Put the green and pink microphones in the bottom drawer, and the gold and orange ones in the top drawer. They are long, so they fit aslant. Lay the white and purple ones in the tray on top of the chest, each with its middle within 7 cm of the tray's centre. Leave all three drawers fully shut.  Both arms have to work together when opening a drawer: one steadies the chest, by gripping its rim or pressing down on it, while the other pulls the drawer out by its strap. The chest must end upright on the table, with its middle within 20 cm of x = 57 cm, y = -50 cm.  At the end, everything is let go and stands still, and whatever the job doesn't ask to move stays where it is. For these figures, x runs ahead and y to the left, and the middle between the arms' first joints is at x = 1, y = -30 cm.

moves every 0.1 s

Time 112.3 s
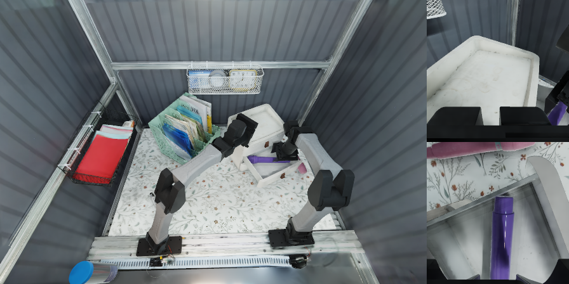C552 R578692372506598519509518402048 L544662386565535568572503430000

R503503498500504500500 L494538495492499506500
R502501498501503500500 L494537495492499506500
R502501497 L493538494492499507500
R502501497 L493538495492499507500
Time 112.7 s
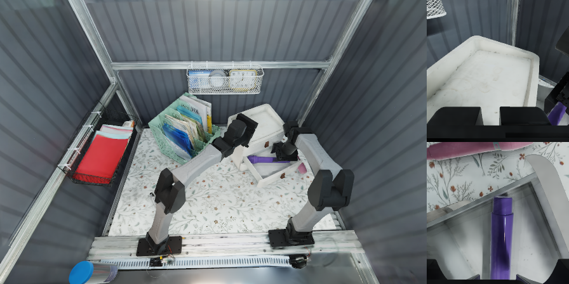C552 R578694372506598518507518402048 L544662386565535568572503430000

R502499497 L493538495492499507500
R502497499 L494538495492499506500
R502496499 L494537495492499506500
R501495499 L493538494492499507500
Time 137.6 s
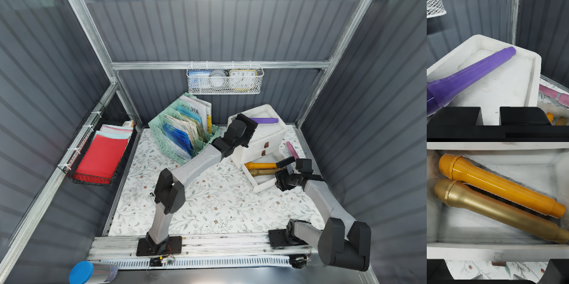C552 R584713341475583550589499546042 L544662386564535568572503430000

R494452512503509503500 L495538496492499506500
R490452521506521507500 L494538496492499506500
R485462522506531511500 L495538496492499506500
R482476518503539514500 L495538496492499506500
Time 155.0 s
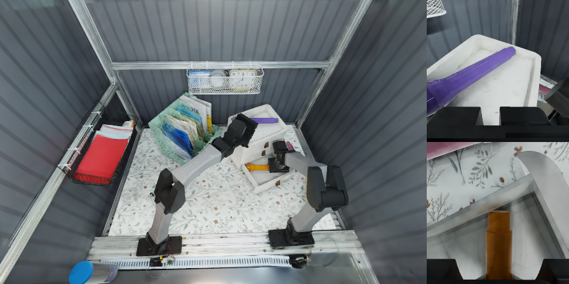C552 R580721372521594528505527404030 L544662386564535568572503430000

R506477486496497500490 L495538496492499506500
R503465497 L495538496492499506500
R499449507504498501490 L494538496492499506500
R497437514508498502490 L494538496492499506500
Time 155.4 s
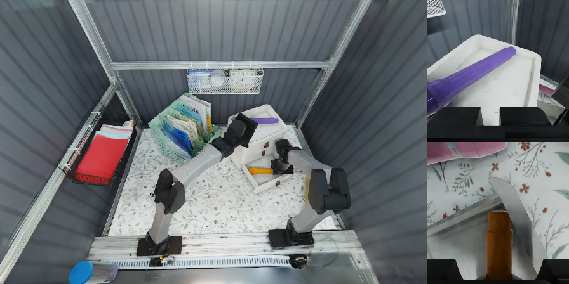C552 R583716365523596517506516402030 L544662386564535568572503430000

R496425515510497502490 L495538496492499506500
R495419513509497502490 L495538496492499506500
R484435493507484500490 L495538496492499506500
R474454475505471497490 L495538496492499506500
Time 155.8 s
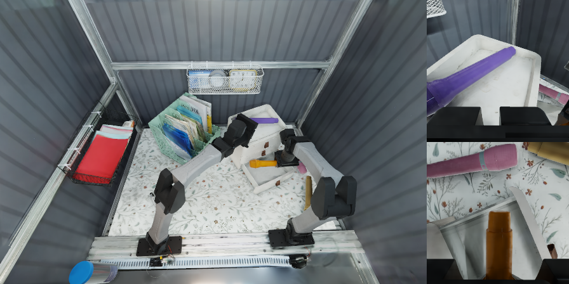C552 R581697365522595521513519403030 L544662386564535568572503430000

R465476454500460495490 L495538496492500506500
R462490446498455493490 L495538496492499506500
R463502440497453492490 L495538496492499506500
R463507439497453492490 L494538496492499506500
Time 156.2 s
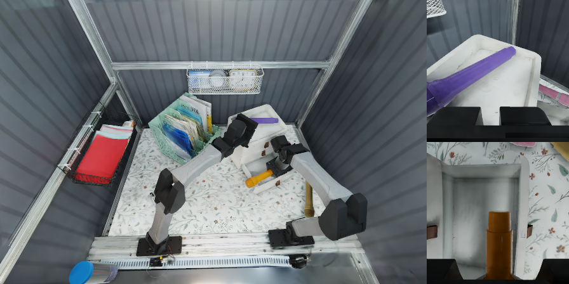C552 R568695348517595528556514418030 L544662386564535568572503430000

R463509440500453493490 L495538496492499506500
R464510442501453494490 L495538496492499506500
R464511446502454495490 L495538496492499506500
R463512450503455496490 L495538496492499506500
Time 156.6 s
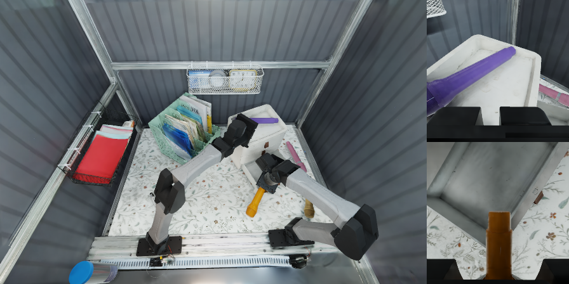C552 R554700328507594533590508457030 L544662386564535568572503430000

R466512463501456496490 L495538496492499506500
R470512476498457495490 L495538496492499506500
R472512490495456494490 L495538496492499506500
R472514495492454492490 L495538496492500506500
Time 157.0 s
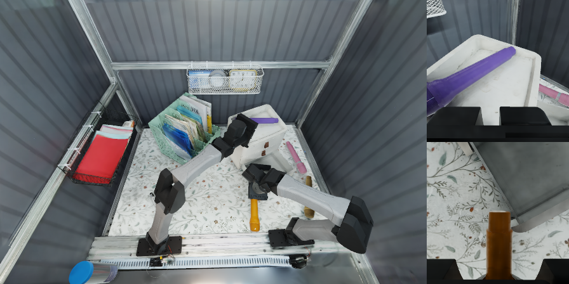C552 R544706320501595530600499500030 L544662386564535568572503430000

R468513500491452494490 L495538496492499506500
R464512505492451497490 L495538496492499506500
R471523504494461499490 L495538496492499506500
R480535502495472501490 L495538496492499506500
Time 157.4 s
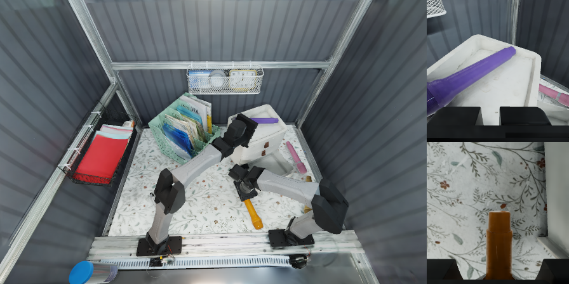C552 R535715322497597522591494540030 L544662386564535568572503430000

R489533498496483501490 L495538496492499506500
R499532492496490500490 L495538496492499506500
R501519491496494500490 L495538496492499506500
R499507493497496501490 L495538496492499506500
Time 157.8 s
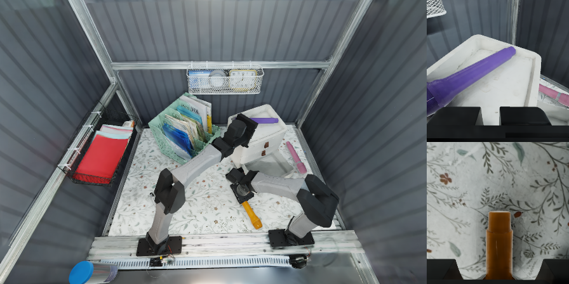C552 R534724322496598520588494548030 L544662386564535568572503430000

R497501495498496502528 L495538496492500506500
R496501495498497502528 L495538496492499506500
R496501495498497502527 L495538496492499506500
R497501495498497501506 L495538496492499506500
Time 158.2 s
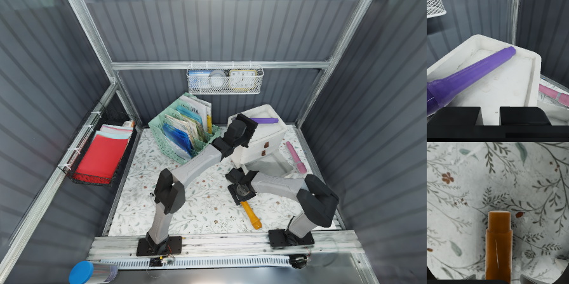C552 R534724322495598520587495549059 L544662386564535568572503430000

R498501495 L495538496492499506500
R499501497 L495538496492499506500
R499501498 L495538496492499506500
L495538496492499506500
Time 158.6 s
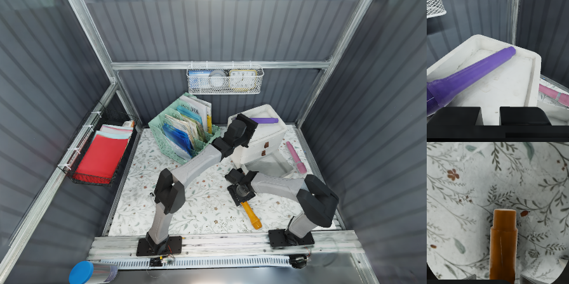C552 R533724321494598518586496551058 L544662386564535568572503430000

L495538496492499506500
L494538496492499506500
L495538496492499506500
L495538496492499506500
L495538496492499506500
L495538496492499506500
L495538496492499506500
L495538496492499506500
R498494502 L495538496492499506500
R496489504 L495538496492499506500
R494475505 L495538496492499506500
R490462508502501502500 L495538496492499506500
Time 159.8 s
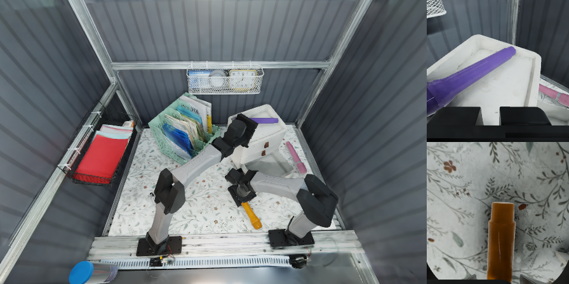C552 R535722319498599515586494551058 L544662386564535568572503430000

R505456509503505507495 L495538496492500506500
R524455508503509510495 L495538496492499506500
R546459506502513512500 L495538496492499506500
R560470504501515512500 L495538496492499506500
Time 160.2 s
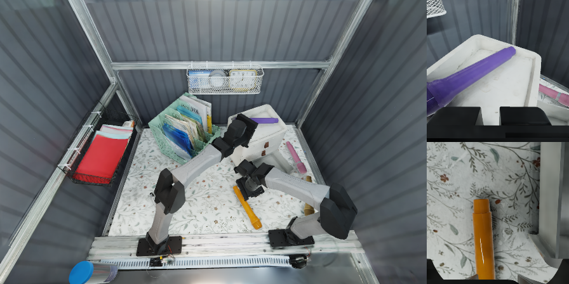C552 R544710322492598518591500541052 L544662386564535568572503430000

R567480505499514510500 L495538496492499506500
R566484511500511510500 L495538496492499506500
R559485525502507509500 L495538496492499506500
R555486533503503507500 L495538496492499506500
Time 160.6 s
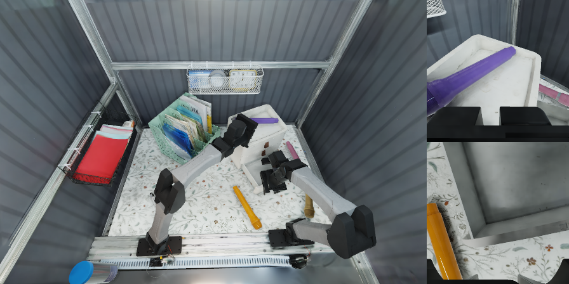C552 R567705327487598518598509520053 L544662386564535568572503430000

R550486542504500506500 L495538496492499506500
R547484553507499505500 L495538496492499506500
R546483557508498504500 L495538496492499506500
R547483558508499503500 L495538496492499506500
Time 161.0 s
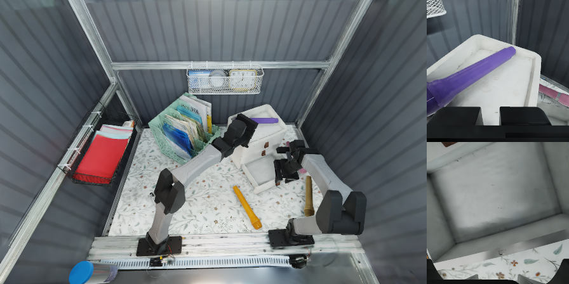C552 R583703343484597520598514514052 L544662386564535568572503430000

R548483559508500503500 L495538496492499506500
R549483558508502503500 L495538496492499506500
R549483556507502503500 L495538496492499506500
R550484555507503503500 L495538496492499506500
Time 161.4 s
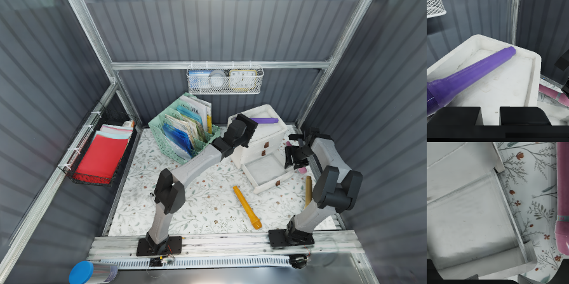C552 R599701362481595525598516511052 L544662386564535568572503430000

R548487558506503500500 L495538496492499506500
R546490559506502497500 L495538496492499506500
R539498563504500490500 L495538496492499506500
R534505563501499483500 L495538496492499506500
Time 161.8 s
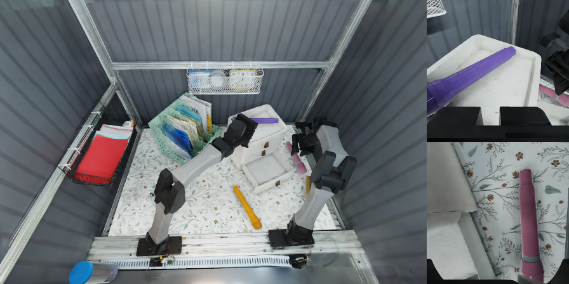C552 R613701383485594530599513509052 L544662386564535568572503430000

R530514563498497475500 L495538496492499506500
R522520563495495469500 L495538496492499506500
R516531547494496474500 L494538496492499506500
R516538531494498479500 L495538496492499506500
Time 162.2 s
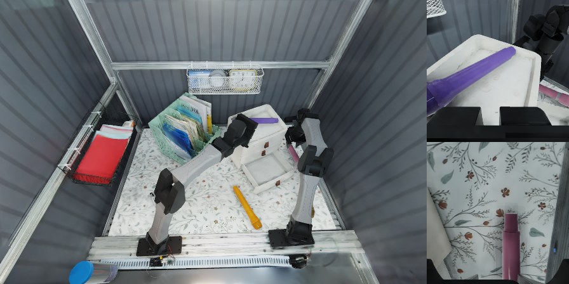C552 R615712402504597524598491517053 L544662386564535568572503430000

R518524512495501486500 L495538496492499506500
R519506505499502491500 L495538496492499506500
R516492503502502494500 L495538496492499506500
R513487503503501495500 L494538496492499506500
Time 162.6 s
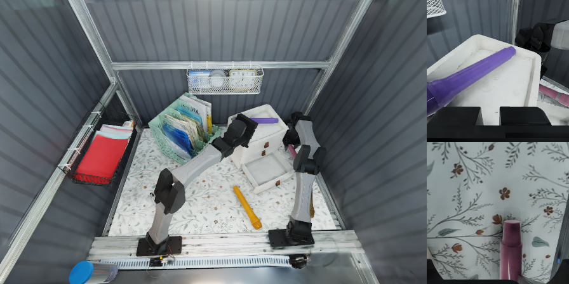C552 R617719403511598519597486518053 L544662386564535568572503430000

R512487504503501496500 L495538496492499506500
R511487504503501496500 L495538496492499506500
R509489503503501497500 L494538496492499506500
R507495499 L495538496492499506500
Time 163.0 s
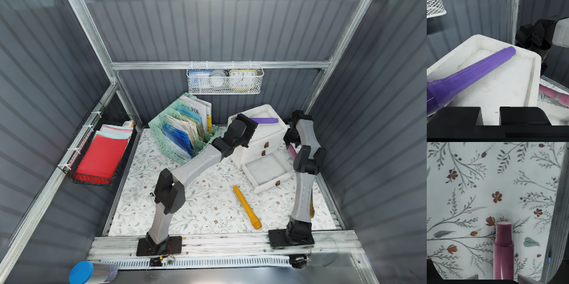C552 R619717404514597521597482518053 L544662386564535568572503430000

R504497498 L495538496492499506500
R502497499 L495538496492499506500
R500497500 L495538496492499506500
R499497500 L495538496492499506500
R498497500 L495538496492499506500
R498497500 L495538496492499506500
R499497500 L495538496492499506500
R499497500 L495538496492499506500
R499497500 L495538496492499506500
R499497500 L495538496492499506500
R499497500 L495538496492499506500
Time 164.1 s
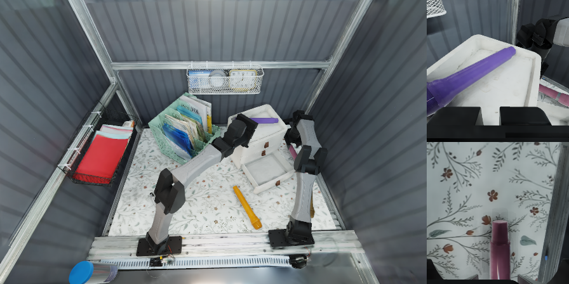C552 R620717404515597521597482517053 L544662386564535568572503430000

R499498500 L494538496492499506500
L494538496492499506500
L495538496492499506500
L495538496492500506500
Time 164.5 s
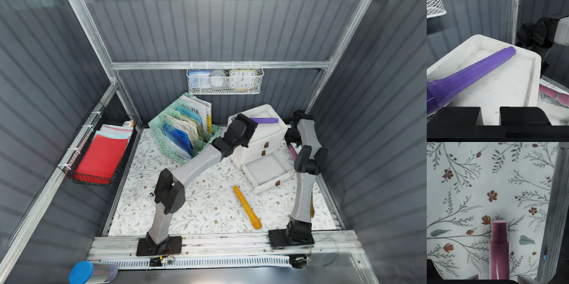C552 R620716404515597522597481517053 L544662386564535568572503430000

L495538496492499506500
L495538496492499506500
L495538496492499506500
L495538496492499506500
R503507496498500501500 L495538496492499506500
R506514492495500502500 L495538496492499506500
R506520493494500502500 L495538496492499506500
R507526495494500502500 L495538496492499506500
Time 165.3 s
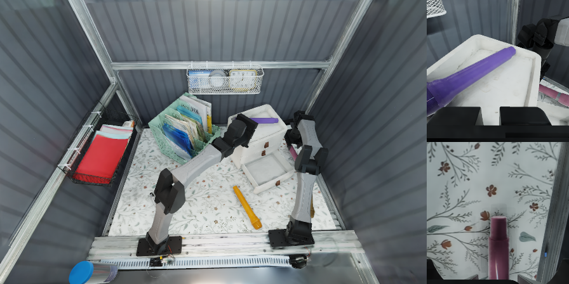C552 R621717402514597519597482517053 L544662386564535568572503430000

R506531498495500502500 L495538496492499506500
R504536499495500502500 L495538496492499506500
R502535499495500502500 L495538496492499506500
R501533495494500502500 L495538496492499506500
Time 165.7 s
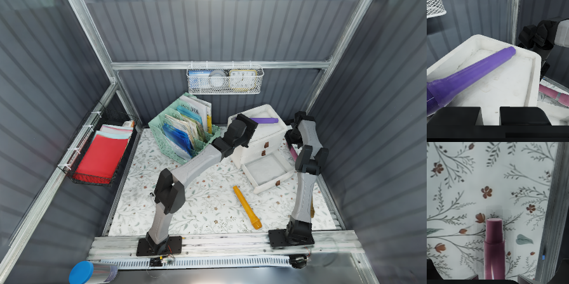C552 R622718403515597520597482517053 L544662386564535568572503430000

R500531494494500502500 L495538496492499506500
R500529495494500502500 L495538496492499506500
R501525496495500502500 L495538496492499506500
R501523497495500502500 L495538496492499506500
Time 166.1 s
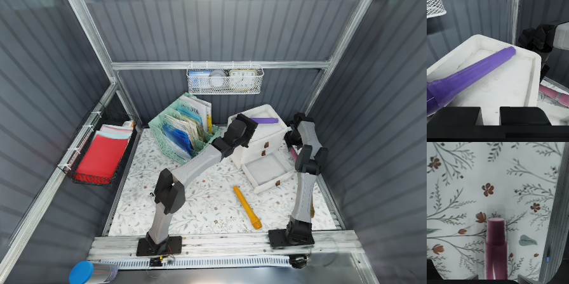C552 R622722402514597518597483517053 L544662386564535568572503430000

R501521497496500502500 L495538496492499506500
R501514499 L495538496492499506500
R500502501 L495538496492499506500
L495538496492499506500
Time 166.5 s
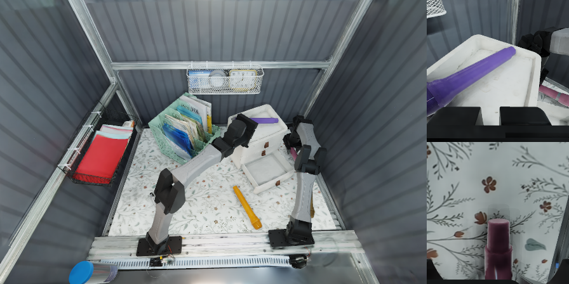C552 R622726401513598515597485518052 L544662386564535568572503430000

L495538496492499506500
R500500502500500500460 L495538496492499506500
R500500502500500500460 L494538496492499506500
R500499501500500500461 L494538496492499506500
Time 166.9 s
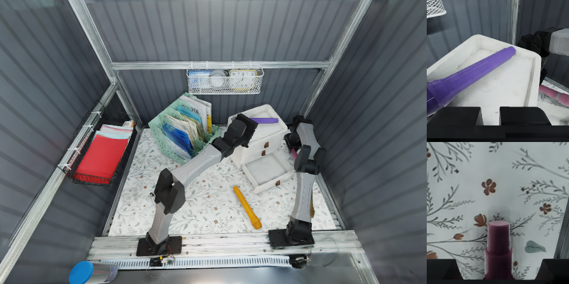C552 R622726402513598515597485518030 L544662386564535568572503430000

R500499499500500500470 L495538496492499506500
R500499499500500500470 L495538496492499506500
R500499499500500500470 L494538496492499506500
R500481499502500499490 L495538496492499506500
R500464499504500498490 L495538496492499506500
R502442494506506499490 L495538496492499506500
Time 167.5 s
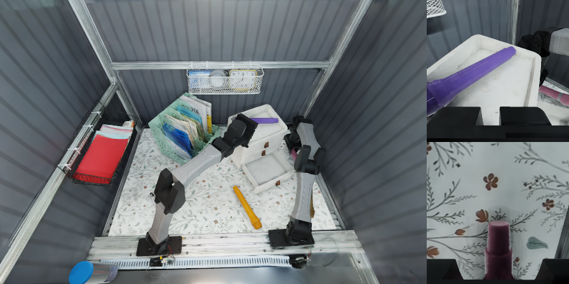C552 R622725399512599511597486518030 L544662386564535568572503430000

R504421492510512499490 L495538496492499506500
R506410486515525501490 L495538496492499506500
R506407477516535502490 L495538496492499506500
R490420468517543504490 L495538496492499506500
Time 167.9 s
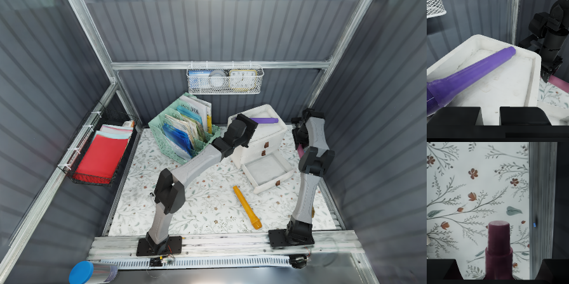C552 R624704394513598516599487495030 L544662386564535568572503430000

R473439463516547505490 L495538496492499506500
R457458461515548506490 L495538496492499506500
R445468464516549507490 L494538496492499506500
R442474469517549506490 L495538496492499506500
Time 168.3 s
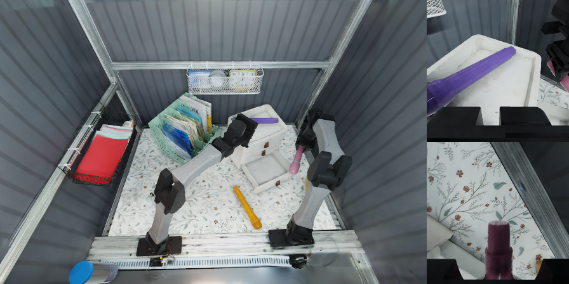C552 R613692382517596523587496450030 L544662386564535568572503430000

R444475472519549505490 L495538496492499506500
R451478476522550504490 L495538496492499506500
R456481478523550504490 L495538496492499506500
R459486481524550504490 L495538496492499506500
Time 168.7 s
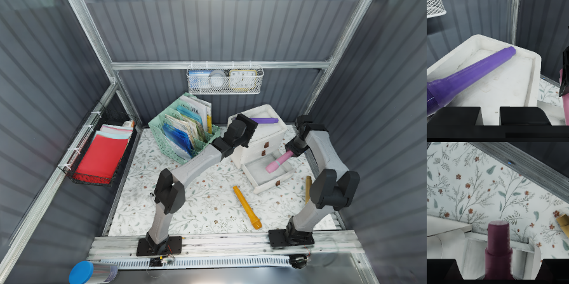C552 R596687374525591531557512419030 L544662385564535568572503430000

R461490483525550504490 L495538496492499506500
R472507487521543503490 L495538496492499506500
R484523491518535503490 L495538496492499506500
R498519495512525501490 L495538496492499506500
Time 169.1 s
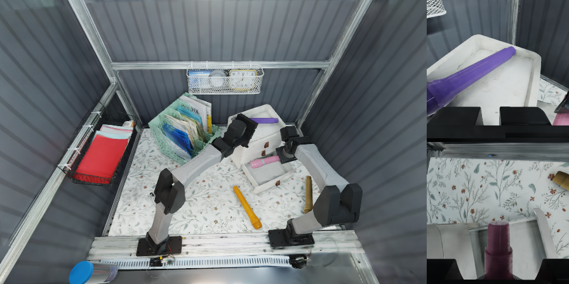C552 R586692370535586536525528407030 L544662385564535568572503430000

R503509494506516500490 L495538496492499506500
R503494499507509499490 L495538496492499506500
R502492499506505499490 L494538496492499506500
R501493498505503499490 L495538496492499506500
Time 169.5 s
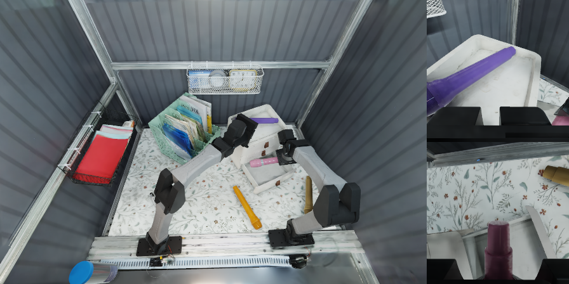C552 R587694370538586535516531406030 L544662385564535568572503430000

R500494496504502499490 L495538496492499506500
R500494497503501499490 L495538496492499506500
R500496498 L495538496492499506500
L495538496492499506500
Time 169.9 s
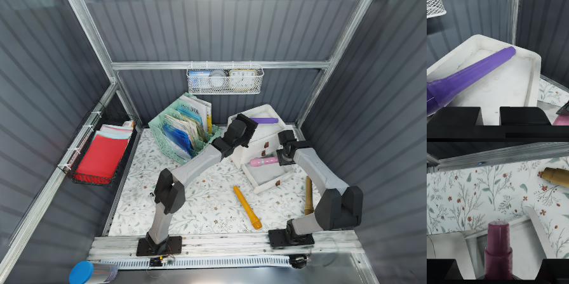C552 R587692369540584537515534407030 L544662385564535568572503430000

L495538496492499506500
L494538496492499506500
L495538496492499506500
L495538496492499506500
R500511499500502501490 L495538496492499506500
R500521499501506502490 L495538496492499506500
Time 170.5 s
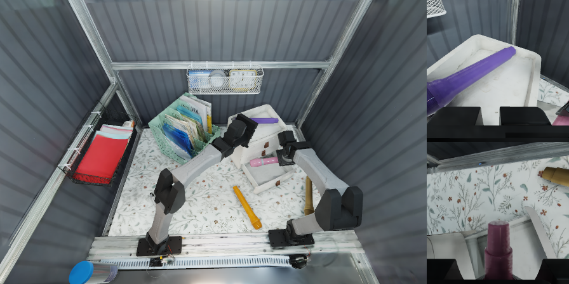C552 R587694369540584537514535407030 L544662385564535568572503430000

R500529497500506502490 L495538496492500506500
R499530498499506501490 L495538496492499506500
R498528501499504501490 L495538496492499506500
R496528504498503501490 L495538496492499506500
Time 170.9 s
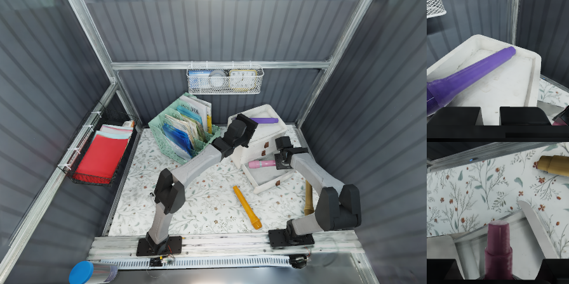C552 R587701369540584538509537408029 L544662385564535568572503430000

R495527508497502501490 L495538496492499506500
R492523513497502501490 L494538496492499506500
R492521514497501504490 L495538496492499506500
R493520514497501506490 L495538496492499506500
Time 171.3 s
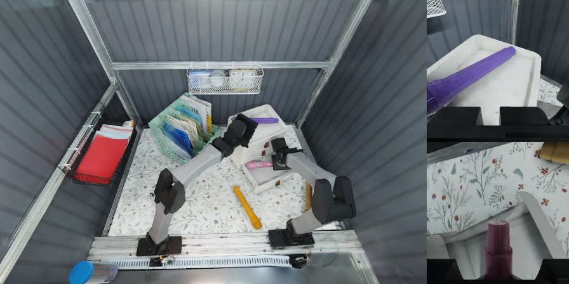C552 R585708372540585536508535407029 L544662385564535568572503430000

R495520513497501510490 L495538496492499506500
R497522510496501514490 L495538496492499506500
R498524507494501516490 L495538496492499506500
R498527504492500516490 L495538496492499506500
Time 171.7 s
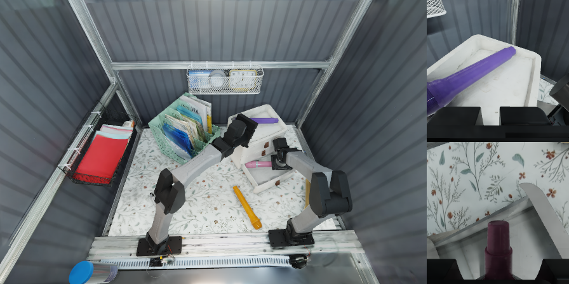C552 R584714374531589533503534406029 L544662385564535568572503430000

R495528502490499517490 L495538496492499506500
R494528502490499517490 L495538496492499506500
R494518503493498513490 L495538496492499506500
R495508506497498509490 L495538496492499506500
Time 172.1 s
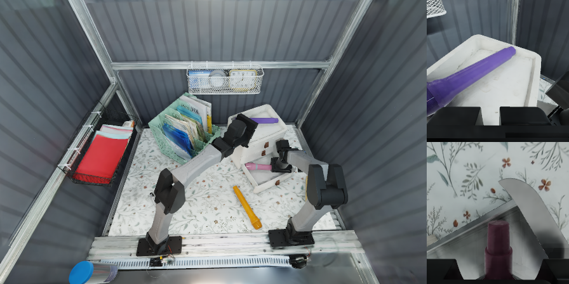C552 R584722372520595524498525403029 L544662385564535568572503430000

R496501508499498505490 L495538496492499506500
R498500508499499504490 L495538496492499506500
R499500508500499503514 L495538496492499506500
R500501508500499503514 L495538496492499506500
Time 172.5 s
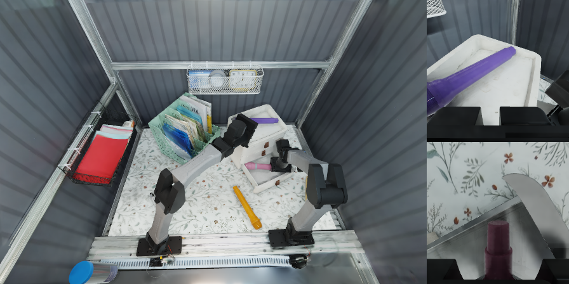C552 R583722373517595524498525403037 L544662385564535568572503430000

R500501505499499502513 L495538496492499506500
R500501504 L495538496492499506500
L495538496492499506500
L494538496492499506500
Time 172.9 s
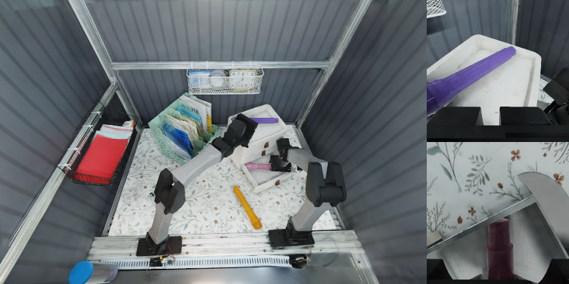C552 R582722375516596524498525403042 L544662385564535568572503430000

R501501498 L494538496492499506500
R501501499 L495538496492499506500
L495538496492499506500
L495538496492499506500
L495538496492499506500
L495538496492499506500
L495538496492499506500
L494538496492499506500
L495538496492499506500
L495538496492499506500
R500494501 L495538496492500506500
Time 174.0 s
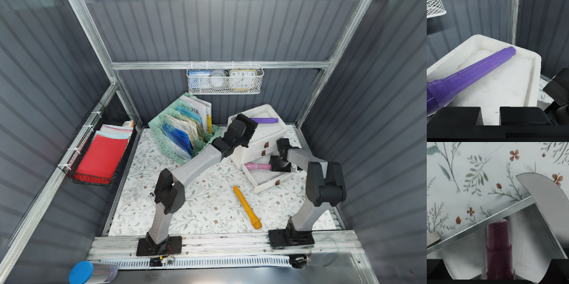C552 R583722374516596523498524403042 L544662385564535568572503430000

R500489503 L495538496492499506500
R500477504 L495538496492499506500
R500467502 L495538496492499506500
R499451500 L494538496492499506500
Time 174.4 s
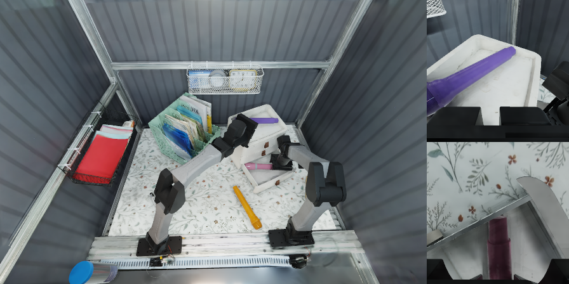C552 R583717373516597518498518402042 L544662385564535568572503430000

R499435501505500500500 L495538496492500506500
R498428504513489495500 L495538496492499506500
R496431505519478490500 L495538496492499506500
R496448498518469485500 L495538496492499506500
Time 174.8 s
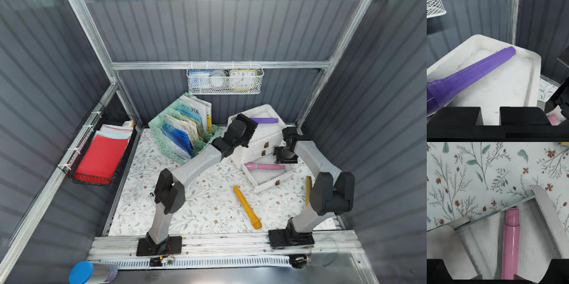C552 R582697374516594530509528405042 L544662385564535568572503430000

R495462494517463480500 L495538496492499506500
R495472493516461478500 L495538496492499506500
R497482486513460476500 L494538496492499506500
R497488484512460475500 L495538496492499506500
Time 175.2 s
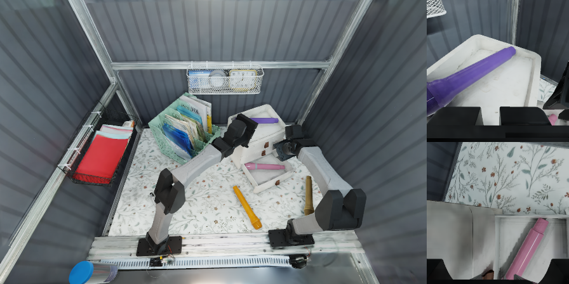C552 R580685376516582555549542424042 L544662385564535568572503430000

R497489484512459475500 L495538496492499506500
R495489483512458475500 L495538496492499506500
R493488484513457476500 L495538496492499506500
R491489485513457476500 L495538496492499506500
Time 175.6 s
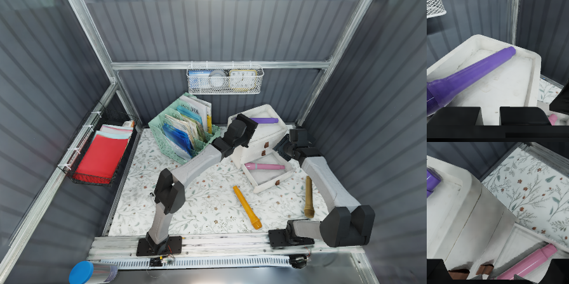C552 R579679375508568573582537457042 L544662385564535568572503430000

R490489485513457476500 L495538496492499506500
R491490485513457476500 L495538496492499506500
R491489486514457477500 L495538496492499506500
R491488487515457477500 L495538496492499506500
